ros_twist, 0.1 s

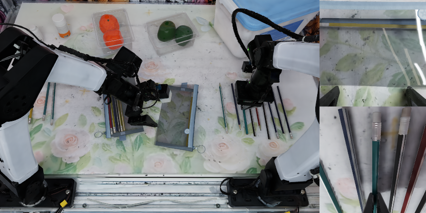R 262 -288 20, -2 3 -100, -5 -100 -3, 6. L 245 -9 14, -11 -68 -72, -99 16 0, 90. Camera -119 -8 704, 48 -2 -88, 0 -100 2

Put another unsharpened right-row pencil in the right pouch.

right_twist: {linear: {x: 0.000, y: 0.153, z: 0.069}, angular: {x: 1.19, y: -0.27, z: -0.13}}
right_gripper: {position: 0.000}
left_twist: {linear: {x: 0.000, y: 0.000, z: 0.000}, angular: {x: 0.00, y: 0.00, z: 0.00}}
left_gripper: {position: 0.090}
